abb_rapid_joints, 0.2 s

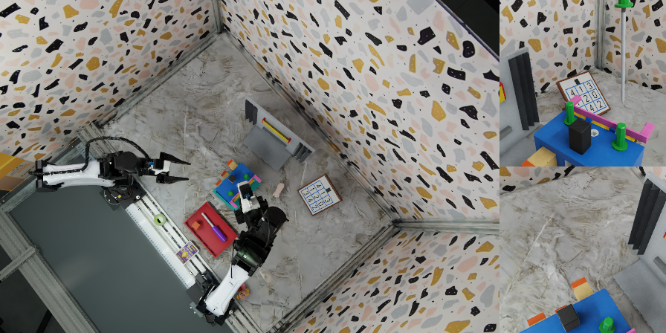R joints 16 101 129 -75 -44 -33, 338 -87 410, 29 80 -52, 93 -36 -3, 10. L joints -34 45 41 0 13 0, 236 98 334, 68 -73 -6, -73 -68 0, 47. Camera 289 -169 1508, 10 12 -99, 76 -65 0
T_ROB_R: MoveAbsJ [16.3,100.9,128.9,-74.8,-44.2,-32.9], vmax, fine, tool0;
T_ROB_R: g_MoveTo 10.1;
T_ROB_L: MoveAbsJ [-33.9,44.8,40.7,-0.1,13.1,-0.3], vmax, fine, tool0;
T_ROB_L: g_MoveTo 47.3;

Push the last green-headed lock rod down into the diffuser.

T_ROB_R: MoveAbsJ [20.8,100.2,125.7,-64.1,-41.9,-27.2], vmax, fine, tool0;
T_ROB_R: g_MoveTo 0.0;
T_ROB_L: g_MoveTo 48.0;
